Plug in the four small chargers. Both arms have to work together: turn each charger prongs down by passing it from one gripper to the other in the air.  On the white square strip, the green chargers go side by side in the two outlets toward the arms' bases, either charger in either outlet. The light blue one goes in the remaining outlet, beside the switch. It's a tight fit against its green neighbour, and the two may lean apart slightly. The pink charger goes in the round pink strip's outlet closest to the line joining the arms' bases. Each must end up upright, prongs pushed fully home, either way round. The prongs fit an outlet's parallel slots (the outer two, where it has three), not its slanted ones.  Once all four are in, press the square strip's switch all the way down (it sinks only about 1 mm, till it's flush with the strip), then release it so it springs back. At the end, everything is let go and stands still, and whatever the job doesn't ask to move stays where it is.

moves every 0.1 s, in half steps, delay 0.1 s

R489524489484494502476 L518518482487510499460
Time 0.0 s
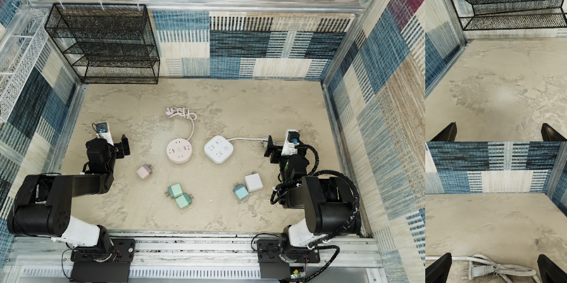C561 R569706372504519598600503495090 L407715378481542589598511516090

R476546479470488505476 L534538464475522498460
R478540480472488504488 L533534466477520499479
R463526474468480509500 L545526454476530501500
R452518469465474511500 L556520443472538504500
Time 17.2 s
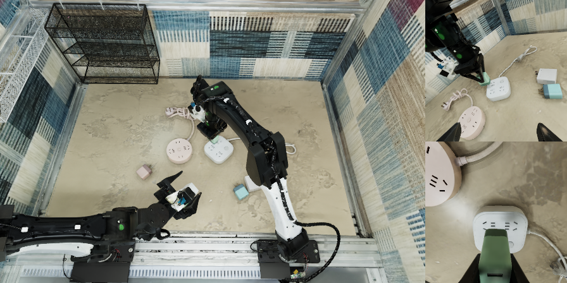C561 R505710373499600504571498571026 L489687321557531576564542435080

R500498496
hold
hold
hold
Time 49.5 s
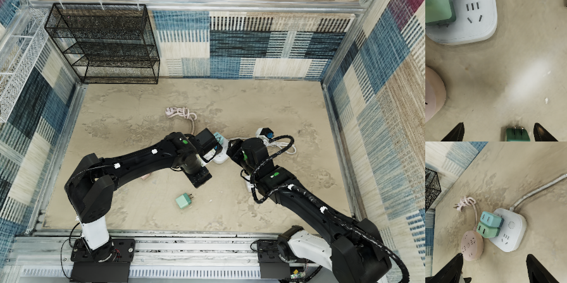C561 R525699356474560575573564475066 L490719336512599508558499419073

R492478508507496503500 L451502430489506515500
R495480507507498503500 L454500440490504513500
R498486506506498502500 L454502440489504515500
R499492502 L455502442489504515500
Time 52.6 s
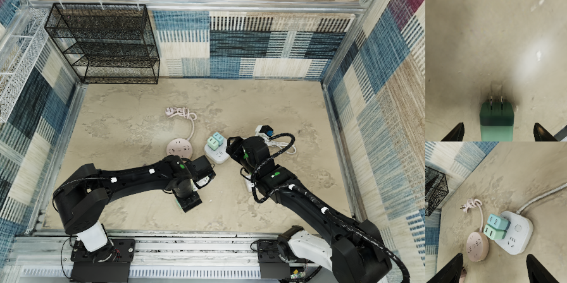C561 R524696358471557577572566478066 L481729319502600500553499415073

L500532506
L507518509500498500492
L507516509500498500492
L503516508499498502488
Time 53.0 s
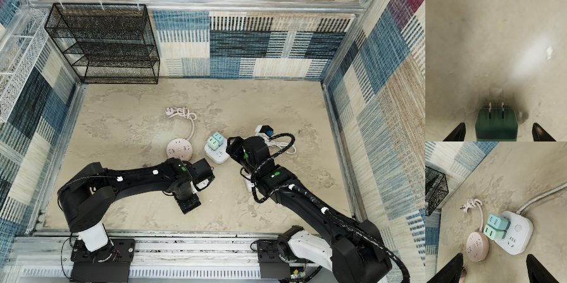C561 R524696358471557577572566478066 L480733318501600499553499415068

L503516508499500502492
L501514507499500502487
L504508506500500500491
L504500506501500498460
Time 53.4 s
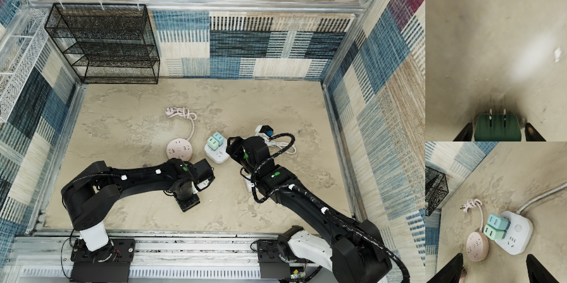C561 R524696358471557577572566478066 L480735318500600498554499416052

L503498503501500498460
L504498502501500498461
L502500501501500498461
L502500501500502500461
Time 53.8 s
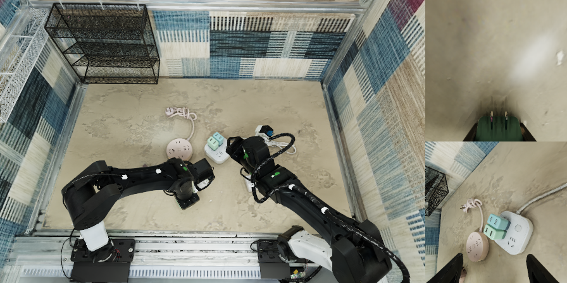C561 R524696358471557577572566478066 L480735319500600499554499416039

hold
L493478486492500503490
L484456472484500506490
L497436486481490499490
L513422501479478489490
R502502496499504497500 L519428517476464484490
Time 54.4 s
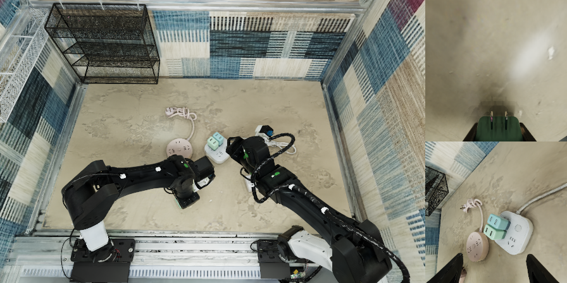C561 R524696358471557577572566478066 L480731319499600494555496417039

R502504494500508496500 L518440520475456483490
R494502489500508496500 L513456516469454485490
R481498483502506496500 L512468512467454486490
R474498480502506496500 L516474513464452487490
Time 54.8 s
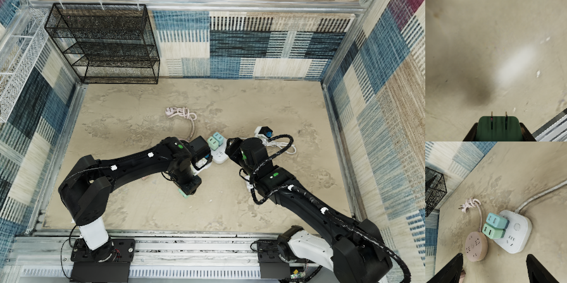C561 R523696356473557577573565477066 L484722326511599488570483431039

R475494483503506499500 L521474513462452487490
R476494486503508499500 L524472516463452485490
R475494487503508499500 L525470517464452483490
R472492489501508498500 L525468517464452483490
